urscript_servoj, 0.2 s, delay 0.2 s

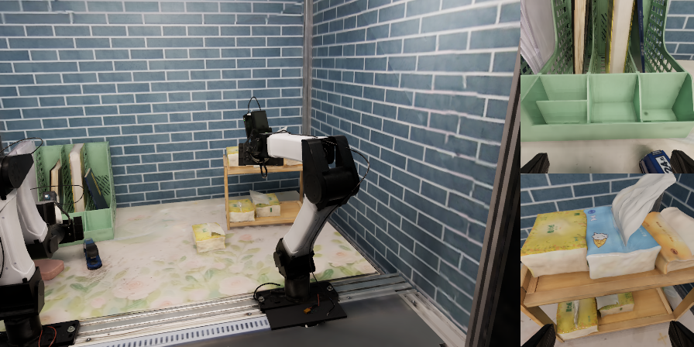R joints 13 57 51 -17 25 11, 344 -300 281, 90 -23 -36, -25 -97 -1, 87. L joints -1 87 13 62 -5 -2, 367 314 105, 97 7 -22, 8 -100 1, 93. Camera -765 -41 581, 93 -21 -30, -23 -97 -1
servoj([0.2335, 1.0020, 0.8971, -0.3023, 0.4432, 0.1927]) # right
rq_move(17) # right
servoj([-0.0239, 1.5239, 0.2232, 1.0829, -0.0857, -0.0275]) # left
rq_move(0) # left

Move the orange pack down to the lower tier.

servoj([-0.1557, 0.9174, 0.8221, -0.2475, 0.0082, 0.0043]) # right
rq_move(14) # right
